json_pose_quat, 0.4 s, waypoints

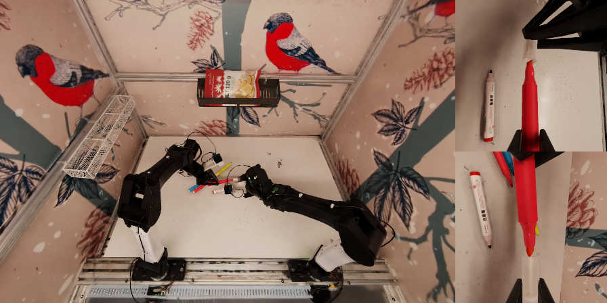R 337 -18 145, 67 42 -61, 64 8 76, 14. L 322 93 146, -12 -73 -68, -90 -20 38, 14. Camera -100 46 874, 64 0 -77, 0 -100 1
{"right": {"position": [0.337, -0.018, 0.145], "rotation": [0.159, 0.537, 0.719, 0.412], "gripper": 0.014}, "left": {"position": [0.322, 0.093, 0.146], "rotation": [0.366, 0.757, -0.514, 0.168], "gripper": 0.014}}

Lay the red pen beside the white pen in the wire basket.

{"right": {"position": [0.325, -0.006, 0.144], "rotation": [0.149, 0.518, 0.733, 0.414], "gripper": 0.000}, "left": {"position": [0.315, 0.084, 0.144], "rotation": [0.367, 0.751, -0.525, 0.161], "gripper": 0.000}}
